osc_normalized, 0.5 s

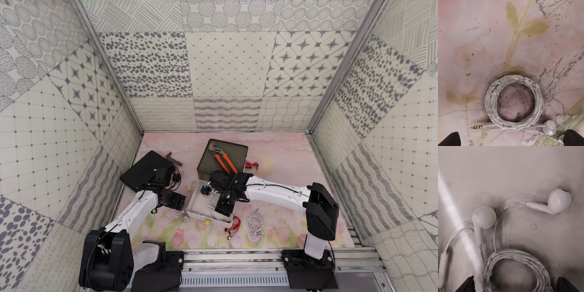R 197 39 105, 10 21 -97, 94 -34 2, 66. L 232 270 64, 25 -9 -96, -29 -96 2, 84. Camera -101 57 878, 64 0 -77, -1 -100 0

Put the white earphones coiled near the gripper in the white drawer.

[-0.002, 0.002, 0.251, 0.003, -0.002, -0.001, -0.43, 0.003, -0.005, -0.003, -0.006, -0.001, -0.010, -0.83]
